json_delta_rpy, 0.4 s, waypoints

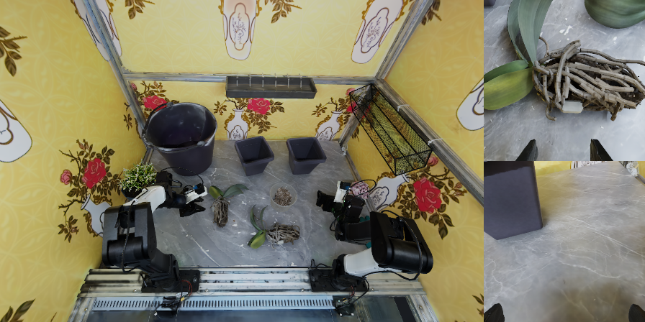R 333 -353 64, 91 -4 -41, -11 -98 -15, 93. L 272 221 80, 21 -71 -67, -96 -28 -1, 40. Camera -141 67 857, 65 -2 -76, -1 -100 2

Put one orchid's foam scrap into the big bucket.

{"left": {"position": {"x": -3.8, "y": -5.1, "z": 3.3}, "rotation": {"roll": -1.7, "pitch": 0.7, "yaw": -0.6}, "grip": 0.42}}
